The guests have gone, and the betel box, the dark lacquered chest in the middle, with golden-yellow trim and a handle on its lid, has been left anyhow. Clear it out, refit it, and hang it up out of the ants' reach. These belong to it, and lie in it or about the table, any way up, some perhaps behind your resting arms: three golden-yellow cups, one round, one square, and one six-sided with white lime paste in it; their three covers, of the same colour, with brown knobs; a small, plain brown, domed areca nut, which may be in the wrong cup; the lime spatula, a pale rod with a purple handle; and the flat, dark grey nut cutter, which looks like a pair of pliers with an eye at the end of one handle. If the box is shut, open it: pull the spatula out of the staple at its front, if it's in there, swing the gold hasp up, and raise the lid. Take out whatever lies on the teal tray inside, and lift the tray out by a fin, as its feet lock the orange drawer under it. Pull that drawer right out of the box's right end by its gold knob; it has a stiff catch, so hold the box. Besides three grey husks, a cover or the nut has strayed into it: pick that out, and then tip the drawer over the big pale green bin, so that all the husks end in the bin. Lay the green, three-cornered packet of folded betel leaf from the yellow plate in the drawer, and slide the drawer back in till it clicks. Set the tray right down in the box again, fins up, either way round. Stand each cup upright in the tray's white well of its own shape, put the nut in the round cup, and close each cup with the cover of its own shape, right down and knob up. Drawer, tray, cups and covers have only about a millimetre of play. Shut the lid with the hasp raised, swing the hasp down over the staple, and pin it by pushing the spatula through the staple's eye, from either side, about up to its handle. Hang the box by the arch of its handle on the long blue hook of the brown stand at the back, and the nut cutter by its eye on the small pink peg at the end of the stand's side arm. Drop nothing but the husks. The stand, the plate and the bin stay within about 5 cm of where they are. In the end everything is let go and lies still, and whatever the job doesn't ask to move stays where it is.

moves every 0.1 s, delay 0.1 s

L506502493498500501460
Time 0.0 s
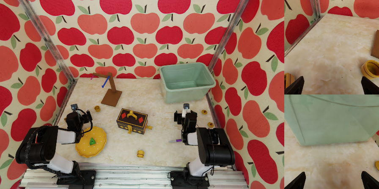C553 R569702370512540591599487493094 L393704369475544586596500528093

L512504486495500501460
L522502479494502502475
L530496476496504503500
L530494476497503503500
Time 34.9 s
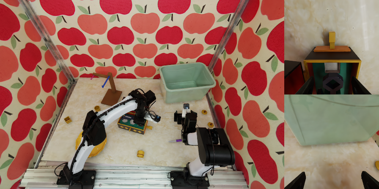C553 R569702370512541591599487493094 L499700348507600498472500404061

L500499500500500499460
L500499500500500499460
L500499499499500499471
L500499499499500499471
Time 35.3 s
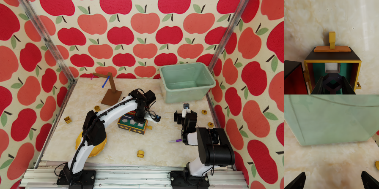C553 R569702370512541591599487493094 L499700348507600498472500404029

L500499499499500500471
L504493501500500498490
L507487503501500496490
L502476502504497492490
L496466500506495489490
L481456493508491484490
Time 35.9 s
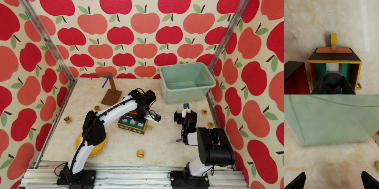C553 R569702370512541591599487493094 L499699347509600499473501404029

L471442491511488479490
L466437495514486476490
L469437501515485475490
L473445505515485475490
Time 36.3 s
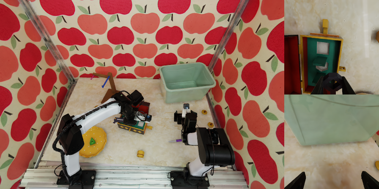C553 R569702370512541591599487493094 L485685342524597509486512402029

L474454506514486476490
L474458509513486477490
L476456513513486476490
L478455516514486476490
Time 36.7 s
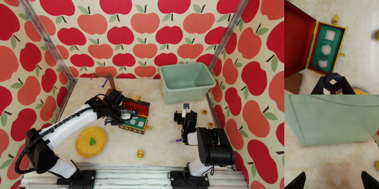C553 R569702370512541591599487493094 L474677341536591521503521402029

L478455517514487476490
L479455516515488475490
L479454517516489475490
L477454518517490475490
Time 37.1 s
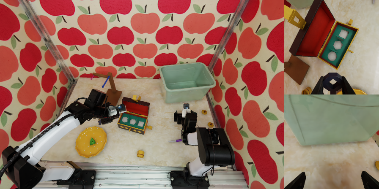C553 R569702370512541591599487493094 L462668345549578538526528408029

L476453521518491475490
L487461518515495481490
L486465519515496483490
L482467522516496483490
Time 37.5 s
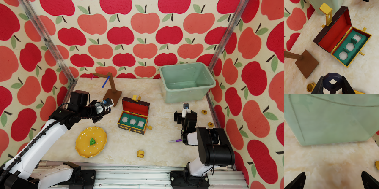C553 R569702370512541591599487493094 L453662349555567550540531414029

L480470520515496484490
L475470523516494486490
L476470525517495487490
L471473526517493487490
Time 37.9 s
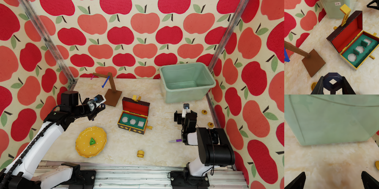C553 R569702370512541591599487493094 L444661355558556560553530421029

L477474522515495489490
L478475522515496490490
L476476524516497490490
L471481528516496489490
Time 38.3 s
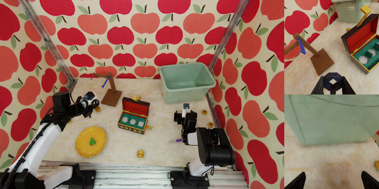C553 R569702370512541591599487493094 L435660361556547568562530427029

L475483524514496492490
L478480525515496492490
L476476527517495492490
L470478531517493491490
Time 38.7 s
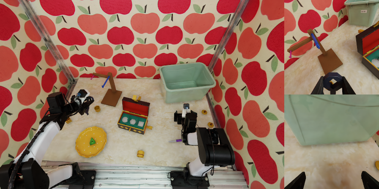C553 R569702370512541591599487493094 L425661368554539575570528435029

L474480526515494493490
L477480528516493492490
L478479531518492491490
L475481533518491490490
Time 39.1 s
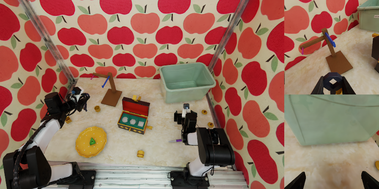C553 R569702370512541591599487493094 L417663376550530581579524443029

L475483537519489489490
L476481540521487488490
L480477535521488490490
L482478536520487489490
